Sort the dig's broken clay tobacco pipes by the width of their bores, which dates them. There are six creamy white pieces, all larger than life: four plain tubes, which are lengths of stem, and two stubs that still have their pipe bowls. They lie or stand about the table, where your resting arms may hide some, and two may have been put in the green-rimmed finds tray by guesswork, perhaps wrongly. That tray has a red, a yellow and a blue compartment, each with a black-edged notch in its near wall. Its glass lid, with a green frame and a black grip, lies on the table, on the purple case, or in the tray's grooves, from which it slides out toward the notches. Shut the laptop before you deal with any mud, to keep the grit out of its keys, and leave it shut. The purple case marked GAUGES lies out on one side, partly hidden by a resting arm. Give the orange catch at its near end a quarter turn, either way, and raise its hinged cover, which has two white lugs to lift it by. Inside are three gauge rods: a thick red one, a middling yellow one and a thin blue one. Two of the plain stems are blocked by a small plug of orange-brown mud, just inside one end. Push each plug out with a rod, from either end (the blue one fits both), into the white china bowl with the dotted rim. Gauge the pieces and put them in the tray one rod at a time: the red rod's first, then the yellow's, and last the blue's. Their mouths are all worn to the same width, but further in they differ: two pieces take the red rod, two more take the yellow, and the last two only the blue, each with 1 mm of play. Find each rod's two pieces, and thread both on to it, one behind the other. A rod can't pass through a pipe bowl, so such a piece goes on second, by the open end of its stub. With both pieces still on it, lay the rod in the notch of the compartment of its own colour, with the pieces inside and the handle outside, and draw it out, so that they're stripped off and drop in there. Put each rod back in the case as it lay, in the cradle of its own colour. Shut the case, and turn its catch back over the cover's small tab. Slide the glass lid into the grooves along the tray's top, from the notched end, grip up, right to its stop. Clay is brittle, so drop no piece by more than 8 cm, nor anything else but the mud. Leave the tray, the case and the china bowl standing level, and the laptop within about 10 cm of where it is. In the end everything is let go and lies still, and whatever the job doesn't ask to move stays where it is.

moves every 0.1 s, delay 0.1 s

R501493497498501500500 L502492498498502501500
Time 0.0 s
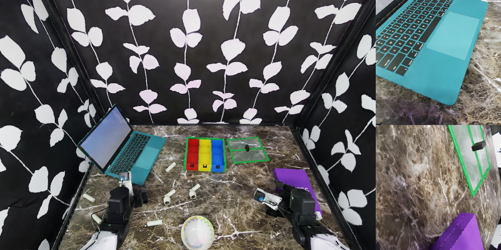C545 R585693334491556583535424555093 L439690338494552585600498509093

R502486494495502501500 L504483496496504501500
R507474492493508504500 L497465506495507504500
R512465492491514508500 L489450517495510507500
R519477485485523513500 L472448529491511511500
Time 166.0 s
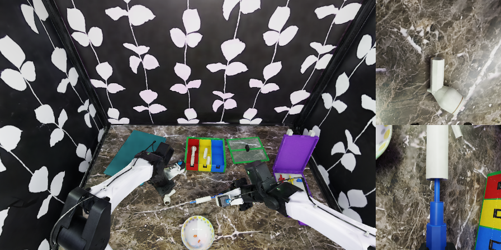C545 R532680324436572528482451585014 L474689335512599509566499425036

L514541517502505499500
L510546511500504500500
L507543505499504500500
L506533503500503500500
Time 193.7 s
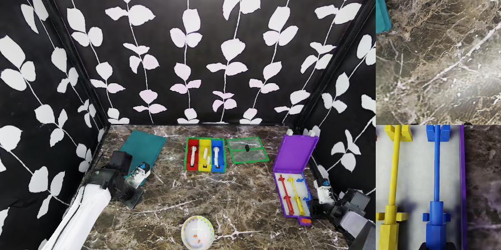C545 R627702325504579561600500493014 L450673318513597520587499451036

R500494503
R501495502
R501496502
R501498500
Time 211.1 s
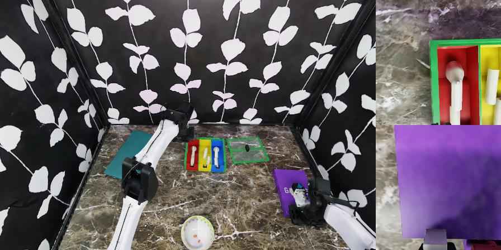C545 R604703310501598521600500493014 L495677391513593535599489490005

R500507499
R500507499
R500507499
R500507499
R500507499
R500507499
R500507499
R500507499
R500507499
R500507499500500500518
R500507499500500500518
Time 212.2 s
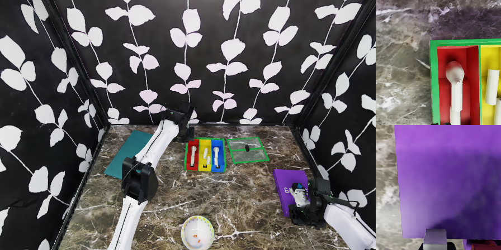C545 R604703310501598522600500493017 L495677391513593535599489490005

R499506497499500501511
R499504495
R498502496
R498502496
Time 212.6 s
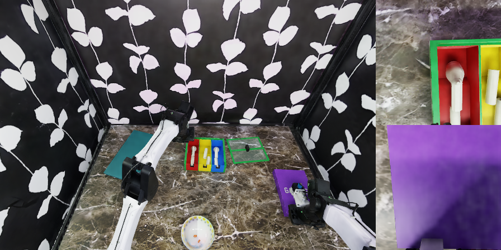C545 R604704311502597523600500492031 L495677391513593535599489490005

R497501496
R497501496
R496490492497497501500
R495478488496495501500
R498470490496485499500
R502464496499475498500
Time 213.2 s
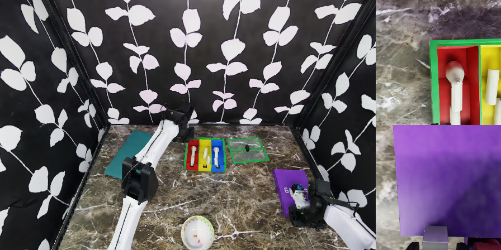C545 R604703308501598520600500496031 L495677391513593535599489490005

R506475498497464496500
R507486495495455495500
R509494494493447494495
R511497495492442494495
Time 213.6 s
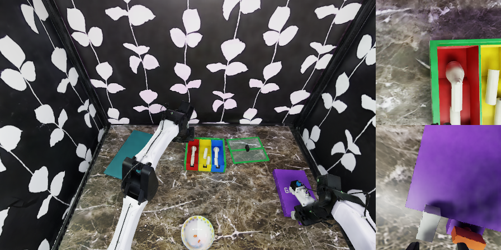C545 R607696309499598518596496527031 L495677391513593535599489490005

R513496497492438493494
R513496497493436493494
R514496497493436493494
R516496495492436492495
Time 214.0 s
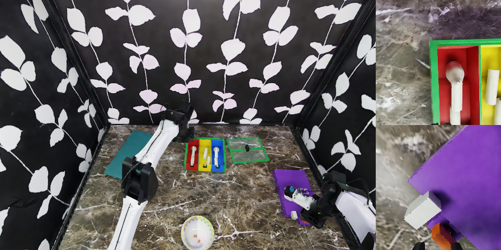C545 R611697309496599510566495575022 L495677391513593535599489490005

R514498496492446493495
R513499496493456494500
R508504495495473497500
R505508495496487498500
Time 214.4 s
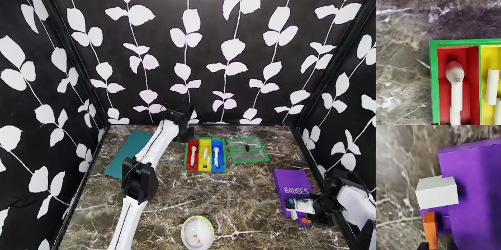C545 R615698308498600504522497598016 L495677391513593535599489490005

R502506497497495499500
R500504495497498500500
R499502494496499500500
R499501493496499500500
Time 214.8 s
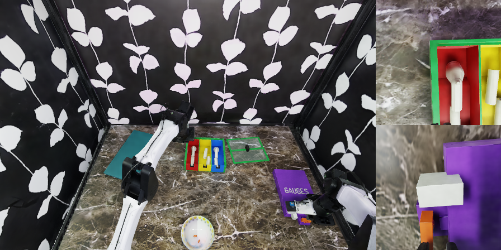C545 R616699309499600504515496599016 L495677391513593535599489490005

R499501493496499500500
R499501493496500500500
R498501493496500500500
R498500494497500501500
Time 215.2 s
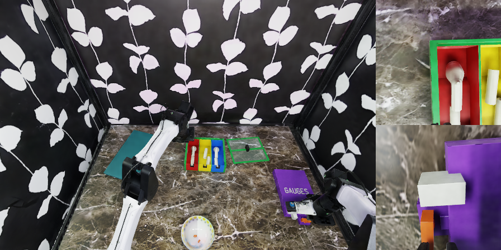C545 R616699309500600503514497599016 L495677391513593535599489490005

R498500495
R499500497
hold
hold
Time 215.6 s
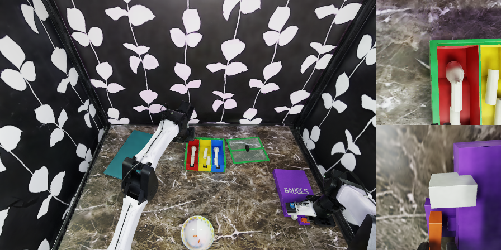C545 R616699307499600501514500599016 L495677391513593535599489490005

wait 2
R500502501
R501505501501500499500
R501507501
R501509501501501499500
R502509502
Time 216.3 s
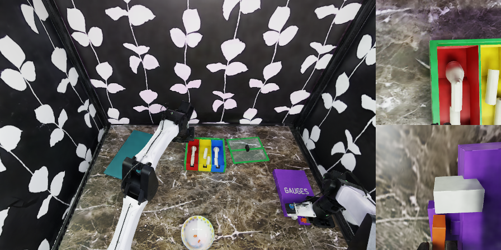C545 R615701307498600500514500599016 L495677391513593535599489490005

R502509502
R502506502
R502504502
R502502502501501499495
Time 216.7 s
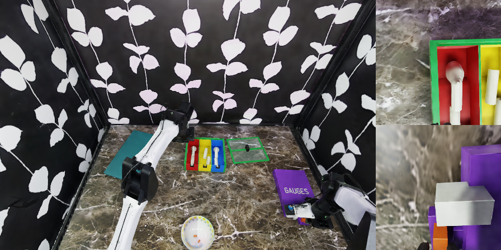C545 R615703307499600500514500599016 L495677391513593535599489490005

R502502502501501499495
R501502501500501500495
hold
hold
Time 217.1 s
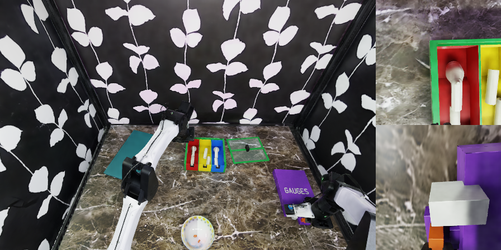C545 R616703307499600501514499599010 L495677391513593535599489490005

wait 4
R500501499500516500500
R500501499500530500500
R500501499500545501500
R500501499500554501500
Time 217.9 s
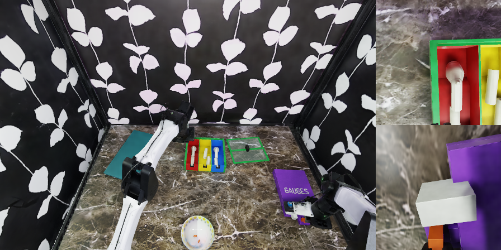C545 R615703307499600501530499596010 L495677391513593535599489490005

R500501499500560501500
R500501499500562501500
R500501499500564501500
R500501499500564501500
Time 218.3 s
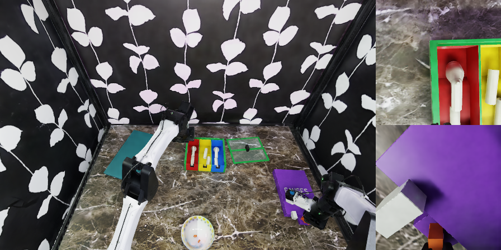C545 R615703307499600501575500566010 L495677391513593535599489490005

R500501499500563500500
R500501500501561500500
R500501500501547500500
R499501500501533500500
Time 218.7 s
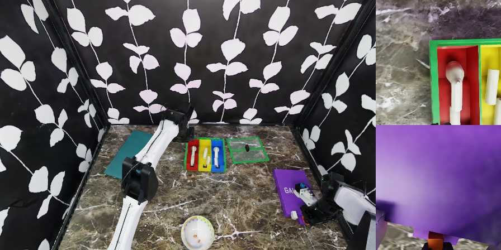C545 R615703307499600501599501513010 L495677391513593535599489490005

R499501500501519500500
R500501500501511500500
R500501500501505499514
R500501500501502499514
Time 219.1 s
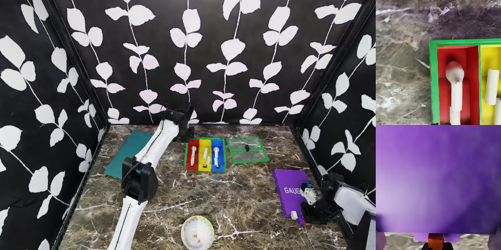C545 R615703307499600500600501492013 L495677391513593535599489490005

R501499502501501499508
R502497505
R502497506503500499500
R502497506503500499500
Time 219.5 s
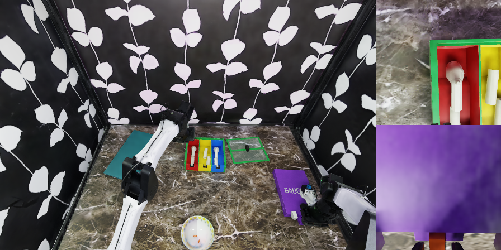C545 R614704305498600499599501490024 L495677391513593535599489490005

R502497505
R501497504
R500485502501501500500
R499472501
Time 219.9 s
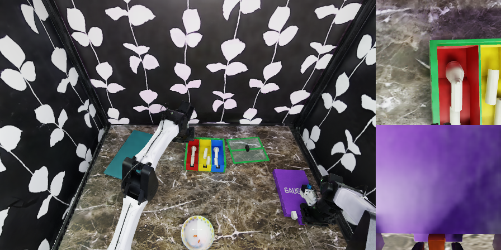C545 R615704306499600499599501490024 L495677391513593535599489490005

R493466520506502500500
R485467537510502500500
R472476557514500501500
R465483571517499502500
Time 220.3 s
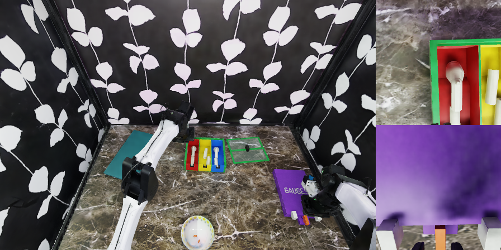C545 R613695314502600507599499490024 L495677391513593535599489490005

R462489580519498503500
R463490586522498503500
R464488589523497502506
R464485592525497502506
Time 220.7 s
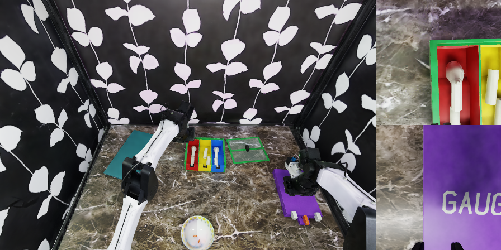C545 R602692336501597523600500496025 L495677391513593535599489490005

R463484594525496502505
R463484594526496502500
R463483592525496501500
R464483590525496501500
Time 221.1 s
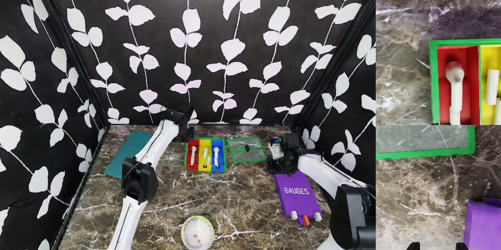C545 R590690362497591542600501503031 L495677391513593535599489490005

R468485579522496501500
R473487568519497501500
R484490544513498500500
R492491528509500500500
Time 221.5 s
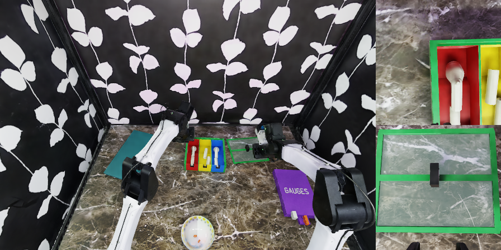C545 R580688383494582557600502508031 L495677391513593535599489490005

R497493515506500500500
R498494513505500500500
R498495512505500500500
R498495512505500500500
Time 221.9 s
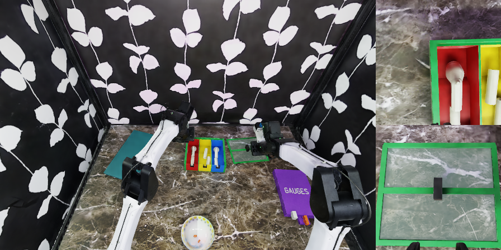C545 R579687386494580559600501509031 L495677391513593535599489490005

R498496510504500500500
R499498507
R499500503
hold
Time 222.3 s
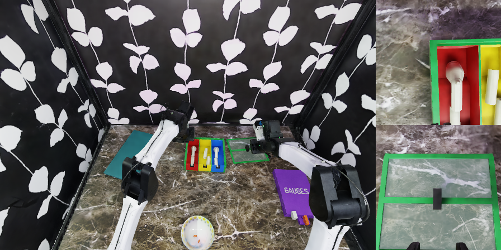C545 R579686388494578562600501509031 L495677391513593535599489490005

hold
hold
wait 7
R499508508501500500500
R498515518
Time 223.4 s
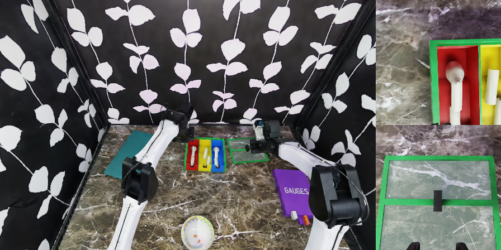C545 R579686389494578563600501509031 L495677391513593535599489490005

R496524529503500500500
R495527536504499501500
R496525533505499501500
R496521530505499501500
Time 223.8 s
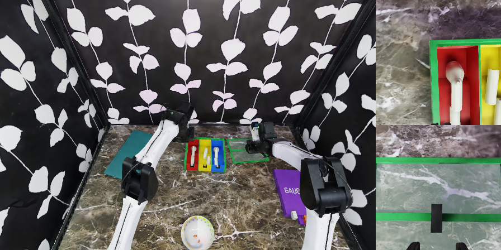C545 R578696396494579562600501509031 L495677391513593535599489490005

R497515521505499501500
R498511515505500501500
R498510508504500501500
R499511505
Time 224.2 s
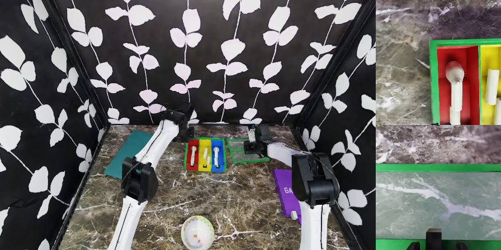C545 R578704401494577563600501509031 L495677391513593535599489490005

R498510502
R499510499
R499508497
R499507496
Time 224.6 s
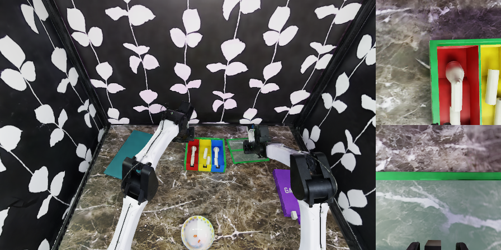C545 R578705403494575566600501509031 L495677391513593535599489490005

R499508496
R499508495
R499507496
R499504497
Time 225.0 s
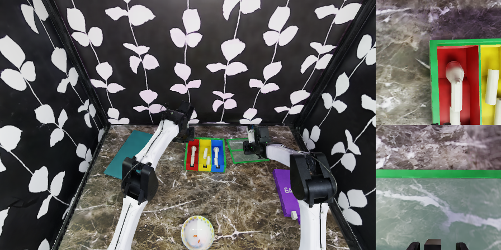C545 R578706402494575565600501508031 L495677391513593535599489490005

hold
hold
hold
hold
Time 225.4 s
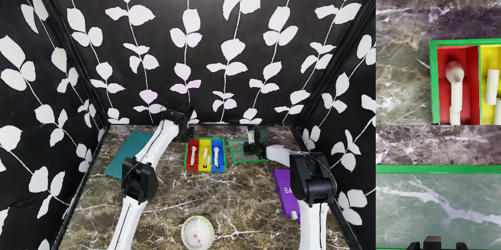C545 R578706402494576565600501508031 L495677391513593535599489490005

hold
R500500500499500499469
R500500500499500499469
R500500500500500499488
R500500500499499500488
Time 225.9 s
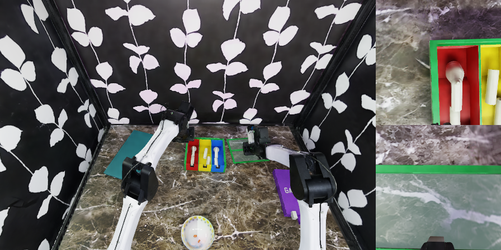C545 R577706402494576565600501508012 L495677391513593535599489490005

R500500500499499500488
hold
hold
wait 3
R501492499
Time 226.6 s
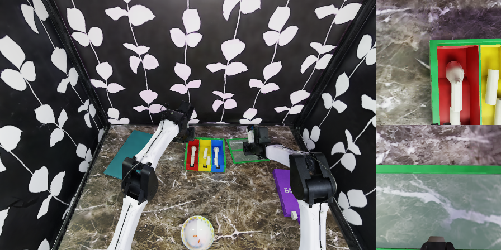C545 R577706402494576565600501508012 L495677391513593535599489490005

R501485497498500500490
R500470495498502500490
R499457492499503500490
R489441484501506500490
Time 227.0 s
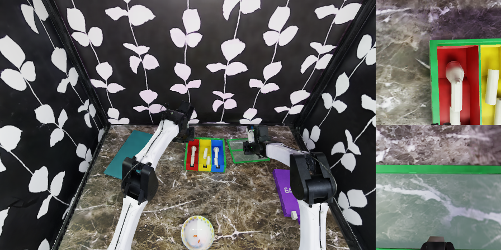C545 R577706401494579562600501509012 L495677391513593535599489490005

R480425478504508500490
R468420473508510501490
R462423469510511502490
R461443461509513502490
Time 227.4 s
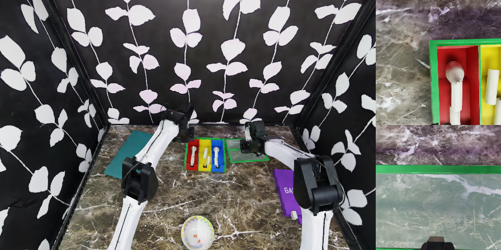C545 R570693393498581559600499504012 L495677391513593535599489490005

R456461456507512503490
R452474452506511503490
R458479453506513502490
R465477455508516502490
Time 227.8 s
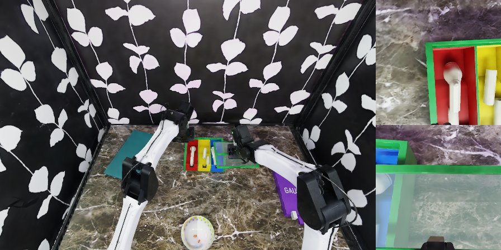C545 R551686378501581559600499500012 L495677391513593535599489490005

R467474458509517502490
R466474458510517503490
R465475458509516503490
R466480457509516504490
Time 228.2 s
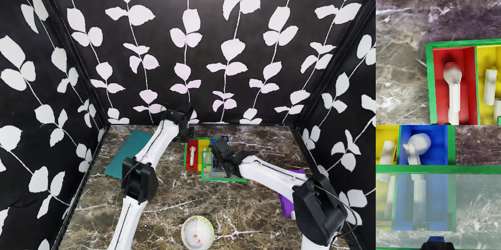C545 R535686362505581559600498494012 L495677391513593535599489490005

R465484459509515504490
R466491466509513503490
R466500473508511503490
R480507492506509501490
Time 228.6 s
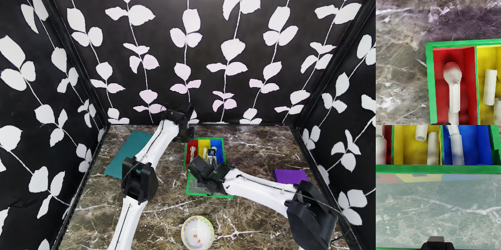C545 R519686346507580560599499489012 L495677391513593535599489490005

R494508507505507499490
R503498515506506500490
R505487517508505501490
R504482514509505502490
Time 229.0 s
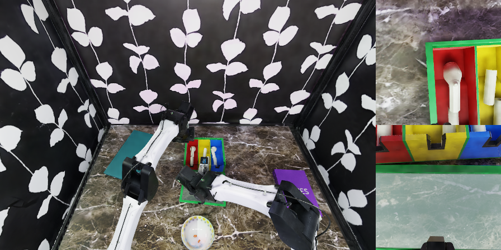C545 R515694343510581557599497487012 L495677391513593535599489490005

R502482513509504502490
R502482512509504502490
R501482512509504502490
R501483511508504502490
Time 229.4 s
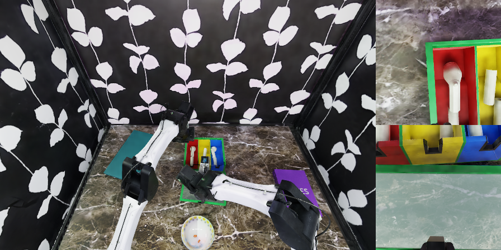C545 R515693344511580559599497486012 L495677391513593535599489490005

R501485508506503502490
R501488505504502502490
R501492502
R501492502
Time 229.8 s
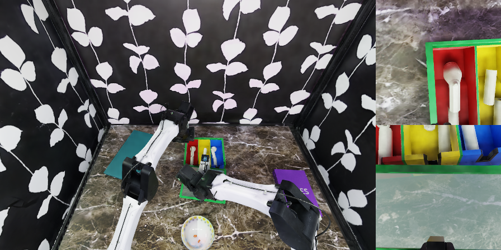C545 R515691346512578562599498483012 L495677391513593535599489490005

R501492502
R501493502
R500497500
R499501498
R498504497
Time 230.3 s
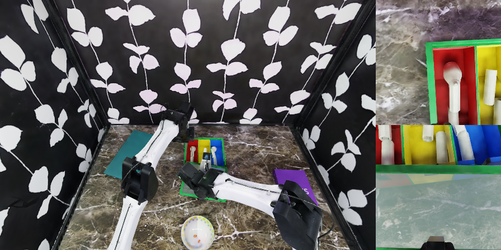C545 R516688347512576564598500482012 L495677391513593535599489490005

R499504497
R499504497
R499504498
R499504498
R499504498
R499504498
R500504498
R500504498 L501508502501501500500
R500503499 L502515504502501499500
R500503499 L502522504
R500503499 L503514506505501498500
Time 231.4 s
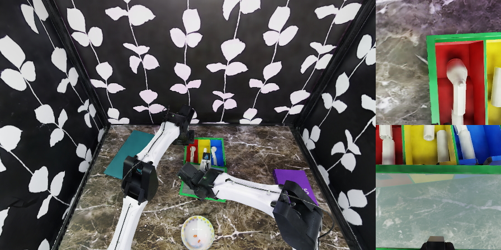C545 R516688347512576564598500482012 L494685389512594531599491491005

R500502499 L504501510508501497500
R501502500 L505494512509501497500
R501502500 L504494511508501497500
L503497507506501498500
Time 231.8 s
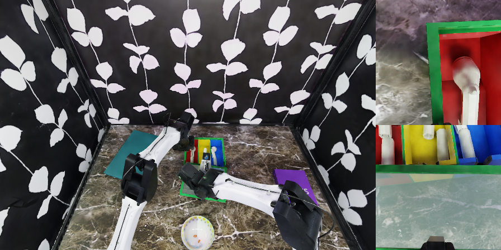C545 R516689347512577563598500482012 L494692389512594531599491490005

L502501505504500498500
L502504504503501499500
L501508503
L500512500
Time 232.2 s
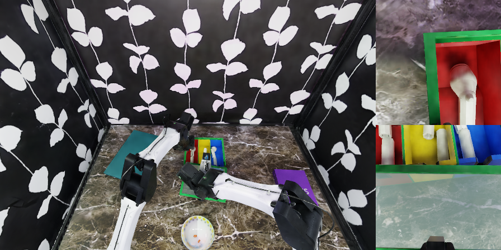C545 R516689347512577563598500482012 L495692391514593535599489490005

L500512499
L500512498
L500512498
L499512497
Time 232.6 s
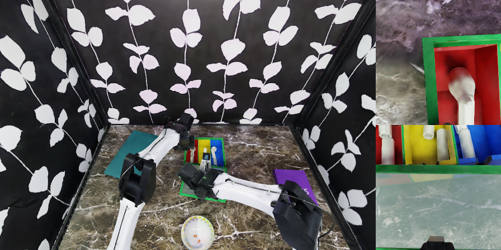C545 R516689347512577563598500482012 L495692391515592537599489490005

L499512497497500501500
L499512496497500501500
L499512496497501501500
L499511496497500501500
L498511496497500502500
